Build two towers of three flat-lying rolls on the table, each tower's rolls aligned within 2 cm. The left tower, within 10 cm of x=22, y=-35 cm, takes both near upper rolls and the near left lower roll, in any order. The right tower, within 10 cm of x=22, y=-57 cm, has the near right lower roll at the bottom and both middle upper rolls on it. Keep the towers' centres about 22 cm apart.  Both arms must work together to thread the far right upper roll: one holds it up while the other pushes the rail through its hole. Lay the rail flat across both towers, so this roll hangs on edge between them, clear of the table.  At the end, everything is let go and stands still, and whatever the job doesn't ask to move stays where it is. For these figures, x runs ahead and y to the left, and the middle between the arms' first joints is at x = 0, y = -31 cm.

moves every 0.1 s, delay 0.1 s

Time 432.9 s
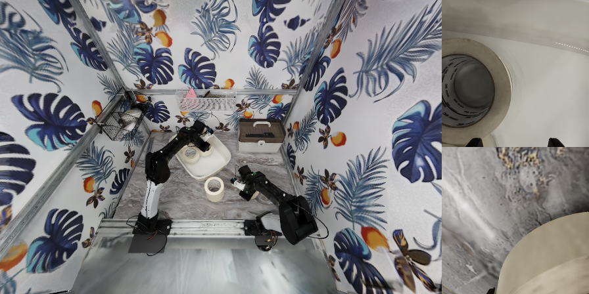C550 R537719335496600506561498579024 L473695412529591531573500432046

R502513493496500500490 L503499512501502498500
R502512492496500500490 L502498512
R502511493496500500490 L503498512
R502511493496500500490 L503500512
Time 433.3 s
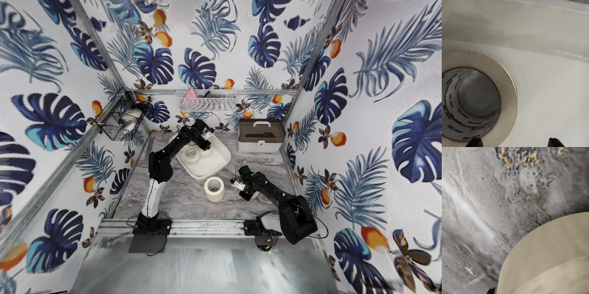C550 R537720335496600506561498579024 L474695415530590531573500431046

R502511492496500500490 L502501512
R502509493496499499490 L501501510
R501505496 L500500506
L499500503
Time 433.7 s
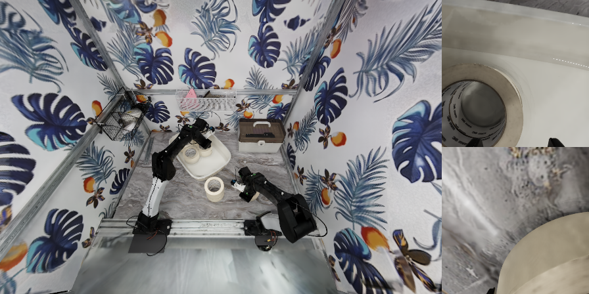C550 R538722334496600503561500579024 L475696418530590531573500431046

L500498503501502499500
L500498504501502498500
L500498504502502498500
L500498504502502498500
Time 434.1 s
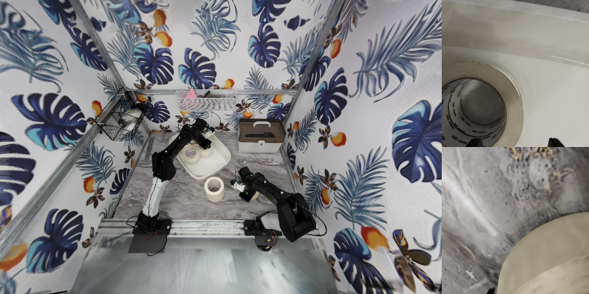C550 R537722334496600503560500580024 L475696418530590530572499431046

L501498504
L502499502
hold
hold
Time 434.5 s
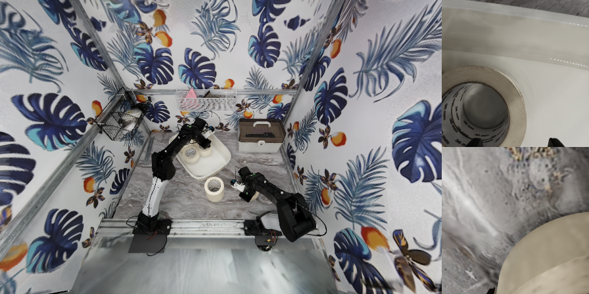C550 R537722334496600503560500580024 L475696419532590531571499430046

hold
hold
hold
hold
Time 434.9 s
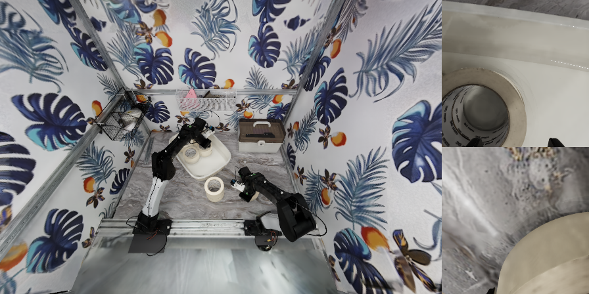C550 R537722334496600503560500580024 L475696419532589532571499430046

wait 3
R501503500 L502514502
R500506500 L504529505
R500506500 L505530505
R499504502501500501521 L508525509
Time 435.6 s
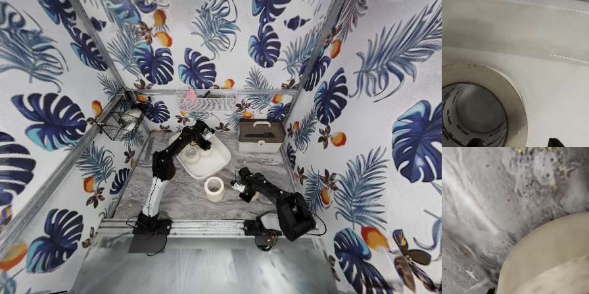C550 R538723333497600502560501580024 L475703418531591529571498430046

R499502503502500501521 L511525513504500499500
R500493502501500501518 L510526513
R500484501 L509530510
R503469503502502501500 L505523507
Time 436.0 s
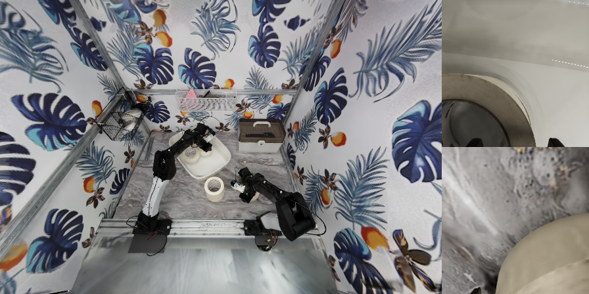C550 R538724333497600501560501580043 L476709421532589531571499430046

R505456507505504502500 L504513504
R507455508505505502500 L503506503
R517462508505507501500 L503504502
R527471508505509501500 L502504501
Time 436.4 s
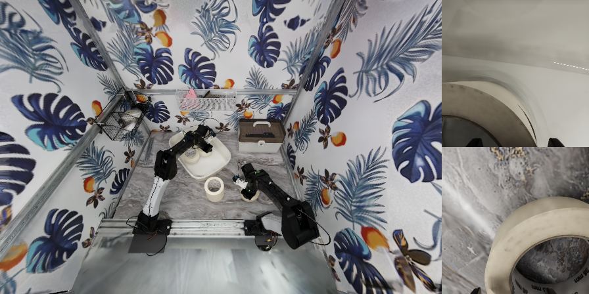C550 R540713336495600507564498577043 L477713423532589531571499430046

R533474511506511501500 L502505500
R534474515508510502509 L502504500
R533475519509508502509 L501504500
R533476521510507503505 L500504500
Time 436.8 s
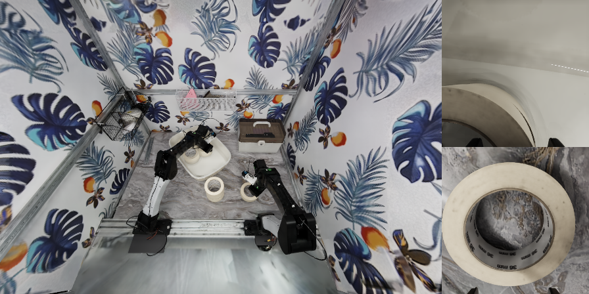C550 R552706339496599512576495565050 L477713423532589532571499430046

R522481517508503503500
R522480519509503503500 L499498501
R525479521510504503500 L499498501
R532478524511508503500 L500498501
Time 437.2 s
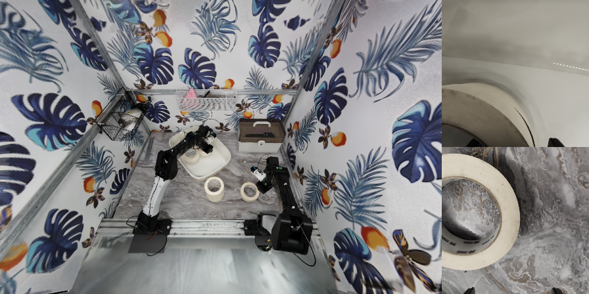C550 R562702343496598518582493557052 L477714422531590531571500430046

R524481521509505502500 L500498501
R523481522510504502509 L500498501
R527479525511505502508
R535476528513509502500
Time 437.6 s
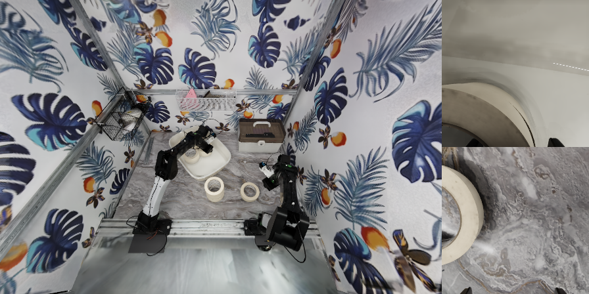C550 R571699346496597523587492548058 L477714422531590531572500430046

R527479525512506501500
R524480524511505501505
R522481522510504501500
R523480523510505501500
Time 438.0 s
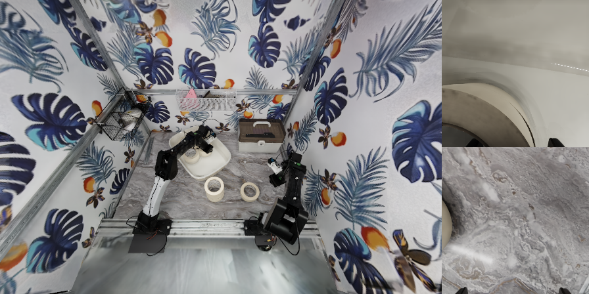C550 R581695351497596529592491538063 L477714423531590532572500430046

R522481521510505500500
R518482519510504500500
R514484517509503500500
R512485516508502500500
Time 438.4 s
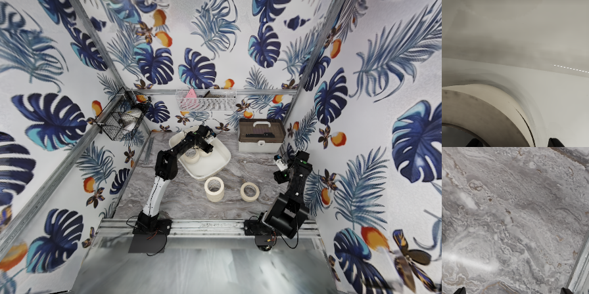C550 R587692354498594534594490532064 L477714423531590532572500430046

R511486516507502499500
R511486515507502499500
R511486515507502499500
R511486514507502500500
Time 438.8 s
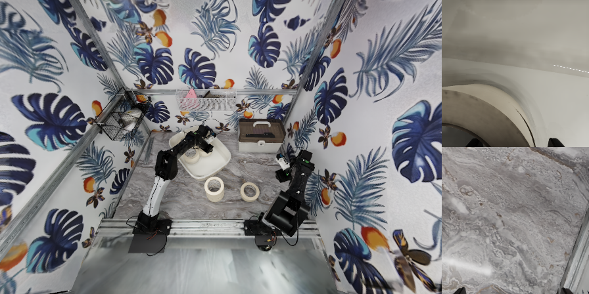C550 R590691356499593536595490530064 L477714423531589532572500430046

R510486514507502500500
R508488513507501499500
R505489511506501499500
R504489511506501499500
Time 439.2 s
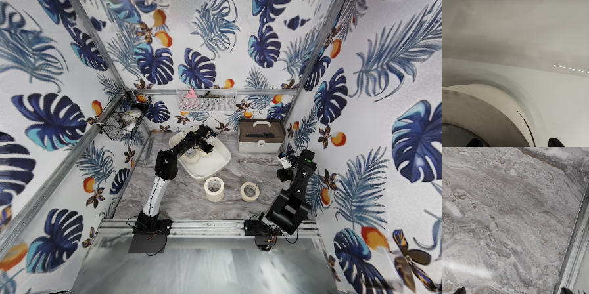C550 R592691357499593537596490528064 L477714423531590532572500430046

R504489510505501499500
R504489510505500499500
R504490510505500499500
R503491509505500499500
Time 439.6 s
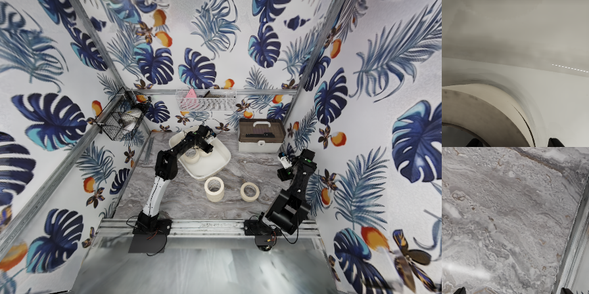C550 R592690357500592539595489528064 L477714423531590532572500430046

R502495506503501500500
R501497503
R500498501
hold
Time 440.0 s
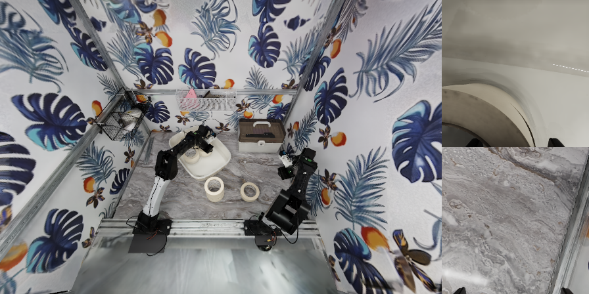C550 R593688359500591542595488527064 L477714423531590532572500430046

hold
hold
L500500500500500499460
L500500499499500499460
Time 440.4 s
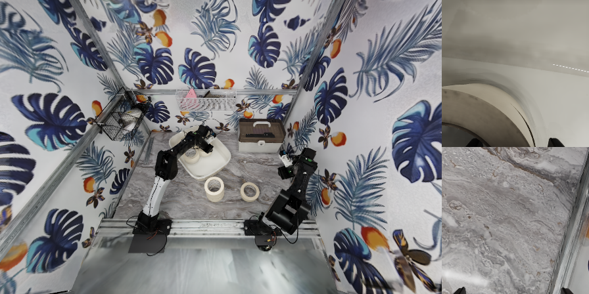C550 R593688359500591542596488526064 L477714423531590532571500430035

L500500500500500500475
L501500499500500500476
L501500499500500499476
L502492501
L504484502
L508463505503501498490
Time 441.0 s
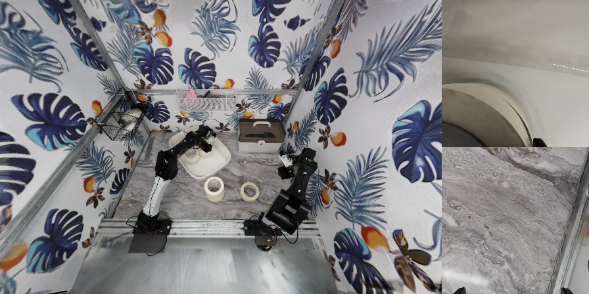C550 R593688359500591542596488526064 L478714423531590531572500430024

L509444507508502495490
L507428504512505493490
L505422500514507492490
L507418492515510493490
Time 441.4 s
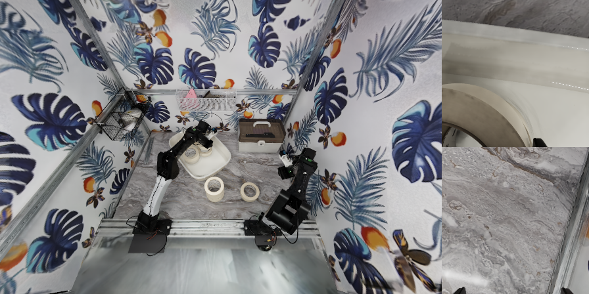C550 R593688359500591542596488526064 L480704425534587535571500430024

L508423494515508493490
L511417490517509493490
L518434481512510495490
L526449470507511497490
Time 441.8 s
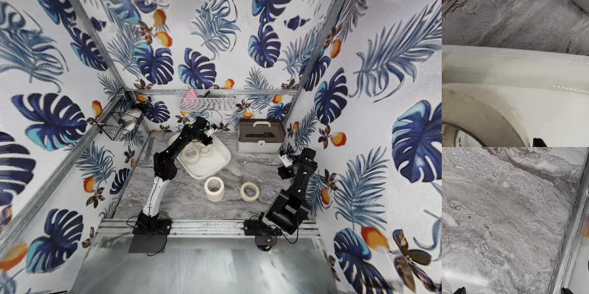C550 R593688359500591542596488526064 L481692424539584538567502426024

L530461464503511499490
L531469460501510500490
L528471461501509500490
L525475461500508501490
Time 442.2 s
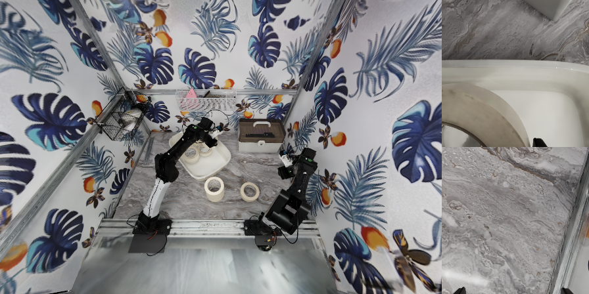C550 R593688359500591542596488526064 L491689413542585532559502419024

L515474472502505500490
L515473472502504499490
L517473471502504499490
L520474466502504500490
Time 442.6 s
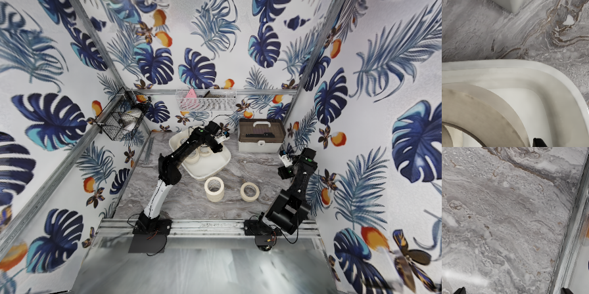C550 R593688359500591542596488526064 L499690403541588524552499415024

L514473474503503500490
L516474471503503500490
L516475470503503500490
L519476467503504500490
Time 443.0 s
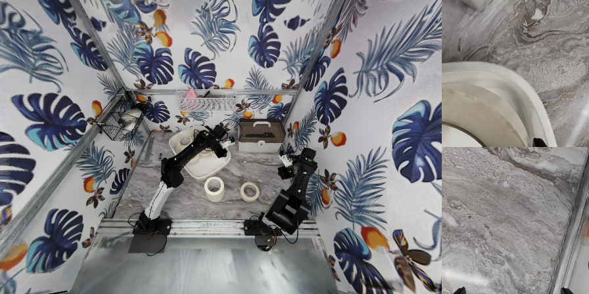C550 R593688359500591542596488526064 L506692393540590519547498412024

L513475476503502499490
L515476473503503499490
L516477472504503498490
L520478468504504498490
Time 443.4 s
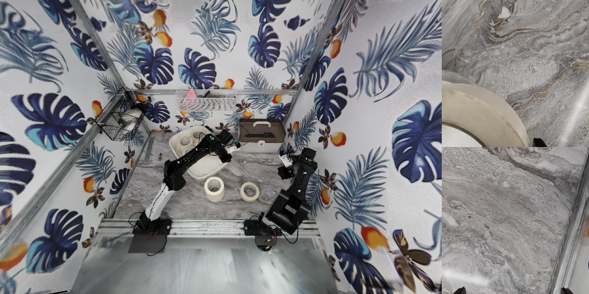C550 R593688359500591542596488526064 L513693383539591515542497410024

L514478477504502497490
L518475476505503496490
L519476475506503496490
L523476471506504495490
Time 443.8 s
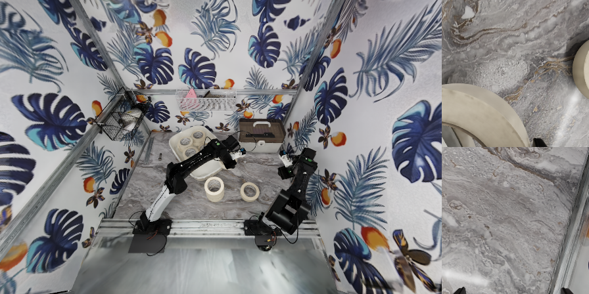C550 R593688359500591542596488526064 L519695373538592511537495407024

L517475480506502495490
L520474477506503494490
L521474476506503494490
L524477472506504494490
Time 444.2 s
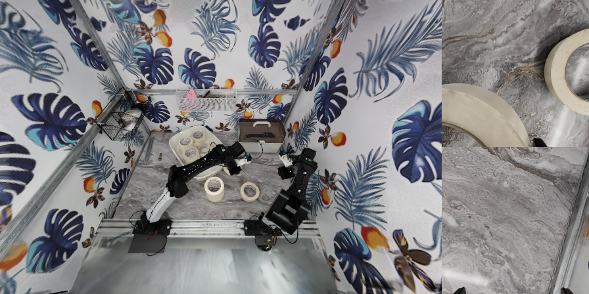C550 R593688359500591542596488526064 L526696364538592509532496405024

L518477480506502495490
L520479477505503495490
L522482476505503495490
L526484473505503495490
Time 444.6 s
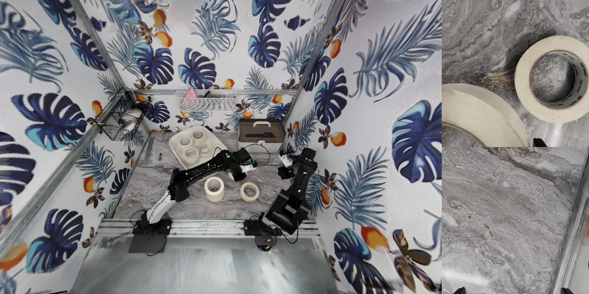C550 R593688359500591542596488526064 L532695354539592507527496404024

L521486482504502496490
L523492479504503496490
L522498477503503496490
L524502471503503496490
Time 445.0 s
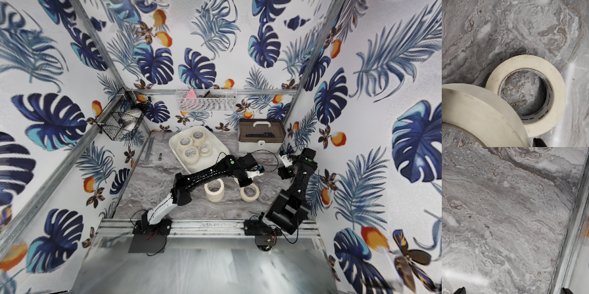C550 R593688359500591542596488526064 L540693345543590507522497402024

L520500481503502496490
L522507480503503497490
L523514481503504498490
L521513485503504497490
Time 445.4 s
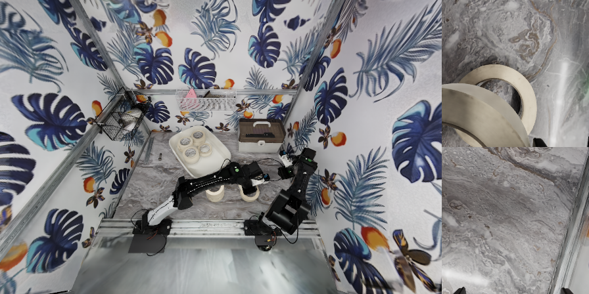C550 R593688359500591542596488526064 L545696335544590504516497401024

L516516493503503497490
L512515498503503497490
L509516501503503498490
L508512503503503498490
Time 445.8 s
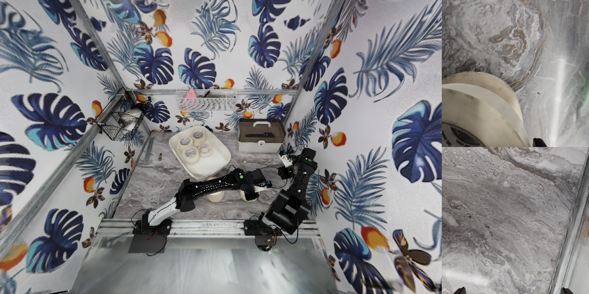C550 R593688359500591542596488526064 L548705331542591503513497401024

L507511503503503498490
L506512503503502498490
L504511503503502498490
L504508503503502497490
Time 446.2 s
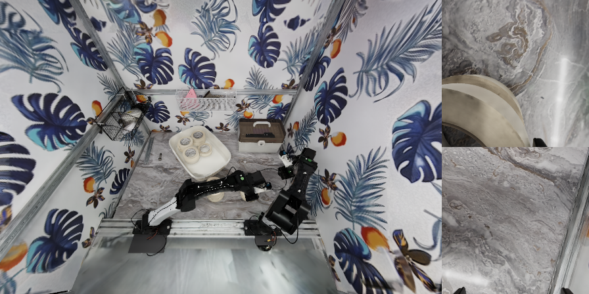C550 R593688359500591542596488526064 L549710331542591502512497401024

L505503503503502497490
L507496504503502496490
L506495503503502496490
L505498502503502496490
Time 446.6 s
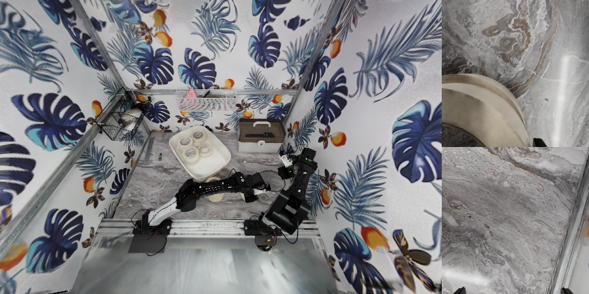C550 R593688359500591542596488526064 L549714332541591502512497401024

L504499502503502497490
L503496502502502497490
L502496501502502498490
L502496501502502498490
